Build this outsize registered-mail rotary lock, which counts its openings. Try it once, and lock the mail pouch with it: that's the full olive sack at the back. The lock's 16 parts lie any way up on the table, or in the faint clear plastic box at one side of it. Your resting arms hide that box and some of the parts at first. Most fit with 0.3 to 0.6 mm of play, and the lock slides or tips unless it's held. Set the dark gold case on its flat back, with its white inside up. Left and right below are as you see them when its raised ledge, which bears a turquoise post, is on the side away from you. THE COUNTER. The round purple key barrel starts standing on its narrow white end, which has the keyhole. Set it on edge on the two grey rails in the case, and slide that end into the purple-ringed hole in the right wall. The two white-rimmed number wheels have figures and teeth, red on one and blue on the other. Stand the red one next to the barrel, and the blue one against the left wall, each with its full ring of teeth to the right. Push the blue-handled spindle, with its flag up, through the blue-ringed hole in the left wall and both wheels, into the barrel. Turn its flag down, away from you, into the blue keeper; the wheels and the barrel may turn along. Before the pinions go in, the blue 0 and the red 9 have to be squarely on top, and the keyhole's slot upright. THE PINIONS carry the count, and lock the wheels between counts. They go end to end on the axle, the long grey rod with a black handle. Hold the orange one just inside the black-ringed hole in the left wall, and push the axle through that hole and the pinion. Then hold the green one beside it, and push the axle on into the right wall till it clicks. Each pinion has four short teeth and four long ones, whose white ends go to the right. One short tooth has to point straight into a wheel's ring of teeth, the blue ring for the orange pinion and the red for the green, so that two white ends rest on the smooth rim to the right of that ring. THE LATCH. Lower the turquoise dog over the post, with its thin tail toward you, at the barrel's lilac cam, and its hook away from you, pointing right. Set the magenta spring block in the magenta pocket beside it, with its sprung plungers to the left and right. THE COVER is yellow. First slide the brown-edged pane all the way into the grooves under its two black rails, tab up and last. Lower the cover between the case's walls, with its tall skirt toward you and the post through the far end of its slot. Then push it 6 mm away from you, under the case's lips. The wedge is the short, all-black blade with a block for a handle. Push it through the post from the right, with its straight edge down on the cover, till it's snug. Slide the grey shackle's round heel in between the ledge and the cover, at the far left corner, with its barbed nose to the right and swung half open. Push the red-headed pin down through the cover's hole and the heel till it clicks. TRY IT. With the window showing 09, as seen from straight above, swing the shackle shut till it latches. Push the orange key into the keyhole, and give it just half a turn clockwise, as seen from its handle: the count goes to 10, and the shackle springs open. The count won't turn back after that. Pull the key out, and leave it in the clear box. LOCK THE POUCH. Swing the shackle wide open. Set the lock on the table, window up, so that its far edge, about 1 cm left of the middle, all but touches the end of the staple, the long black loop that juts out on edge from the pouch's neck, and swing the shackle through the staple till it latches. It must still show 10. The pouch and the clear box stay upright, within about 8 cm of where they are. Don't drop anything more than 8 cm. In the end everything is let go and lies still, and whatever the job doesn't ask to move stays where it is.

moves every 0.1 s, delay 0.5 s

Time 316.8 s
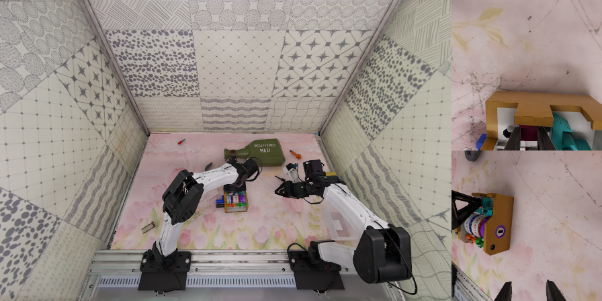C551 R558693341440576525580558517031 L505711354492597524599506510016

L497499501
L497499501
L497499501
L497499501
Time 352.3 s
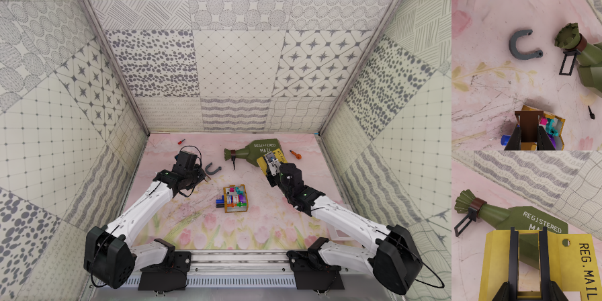C551 R547672365481538590585460535034 L472679357529576558571442540015

R458500499518478490490 L531473516507498479490
R460501498519478490490 L527477511508499485490
R469499498515483494490 L520479507509500490490
R473499498515484495490 L513480507509500493490
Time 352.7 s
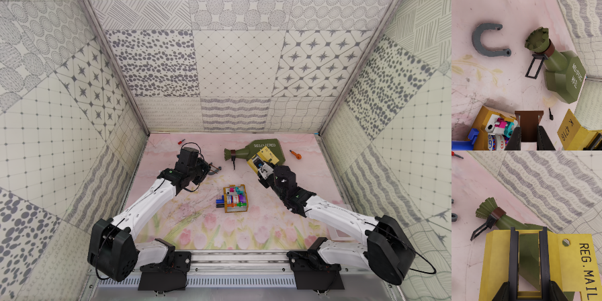C551 R537672366468532589570444545034 L480675364543565563549425544015

R476499498516484495490 L507483507508499495490
R477502498514485495490 L506485506507499496490
R481506497512487496490 L506486506507500496490
R485504497511489498490 L506486506507500496490
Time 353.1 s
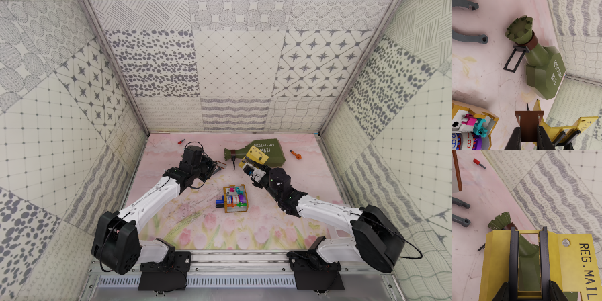C551 R527675366456525586553430548034 L487673366550559564538419545015

R487505497510489499490 L504487505507500497490
R488506497509490499490 L503489504505500498490
R489506497509490499490 L502491503504500498490
R491506497509491499490 L500493502503499499490
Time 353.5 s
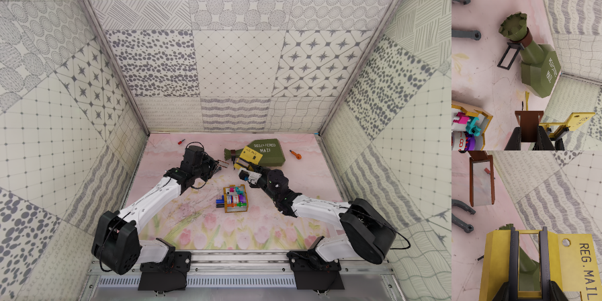C551 R523676366448519583543422545034 L488672366551557564536418544015

R493504497507493500490 L500495501
R494502498505494501490 L499498500
R495500498503495502490 L498499499
R496501498502496502490 L498499499
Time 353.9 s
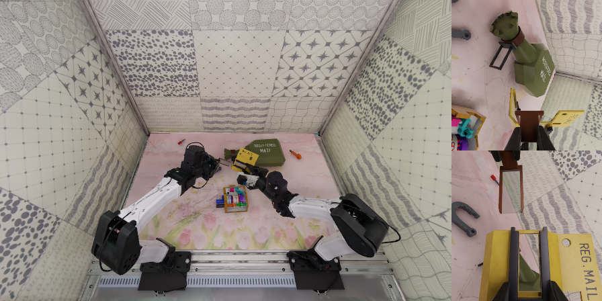C551 R520678366442516580537417542034 L490670367552553566535415541015

R496503498501496501490 L498499499
R496503498501497501490 L499499499
R497503498501497501490
R498503499
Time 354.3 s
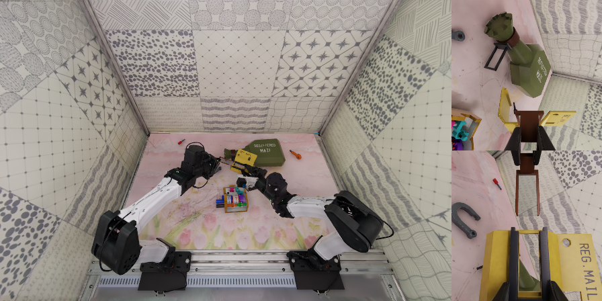C551 R519678365440513579534415540034 L490669368552552568534415539015

R499501499
hold
hold
hold
